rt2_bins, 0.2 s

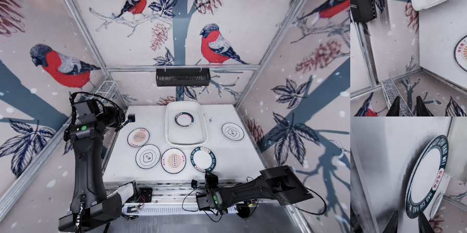R 100 -143 35, 75 -3 -66, 66 4 75, 28. L 344 353 361, 84 -12 -52, -52 6 -85, 22. Camera -50 61 794, 64 0 -77, -1 -100 -1

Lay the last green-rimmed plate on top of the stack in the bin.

0 135 128 123 128 128 128 177 128 128 128 128 128 128 193
